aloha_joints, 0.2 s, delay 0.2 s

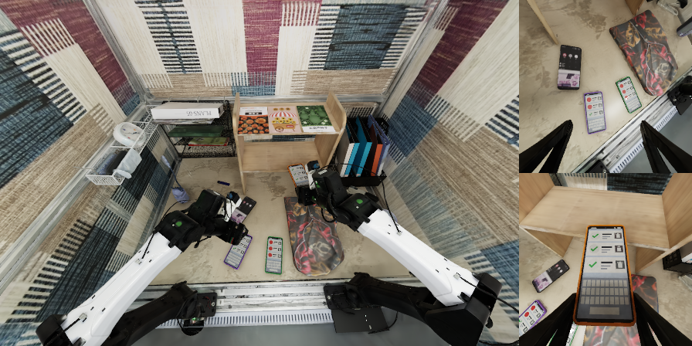R joints 32 71 66 -36 16 14, 336 -156 247, 75 15 -64, 18 -98 -1, 70. L joints -34 64 63 -57 12 -6, 214 121 202, 29 -46 -84, -55 -80 25, 89. Camera -24 37 799, 63 -2 -78, -5 -100 -1
[-0.591, 1.125, 1.094, -0.990, 0.209, -0.112, 0.99, 0.561, 1.235, 1.154, -0.621, 0.277, 0.241, 0.78]

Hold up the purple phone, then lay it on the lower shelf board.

[-0.711, 0.954, 0.858, -0.877, 0.019, -0.220, 1.00, 0.427, 1.439, 1.341, -0.619, 0.311, 0.281, 0.62]
